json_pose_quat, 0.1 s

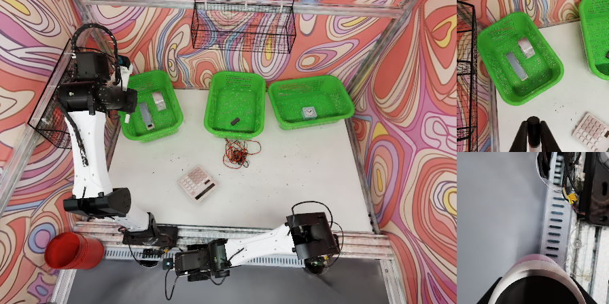R -90 133 66, -5 44 -90, 99 13 1, 59. L 358 340 380, 62 2 -78, -12 -99 -12, 11. Camera -117 13 963, 46 1 -89, 4 -100 1
{"right": {"position": [-0.090, 0.133, 0.066], "rotation": [0.168, -0.641, -0.733, -0.152], "gripper": 0.059}, "left": {"position": [0.358, 0.340, 0.380], "rotation": [0.036, -0.941, 0.076, -0.326], "gripper": 0.011}}

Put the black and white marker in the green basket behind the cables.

{"right": {"position": [-0.051, 0.119, 0.108], "rotation": [0.190, -0.667, -0.697, -0.180], "gripper": 0.018}, "left": {"position": [0.371, 0.326, 0.369], "rotation": [0.038, -0.941, 0.044, -0.334], "gripper": 0.000}}
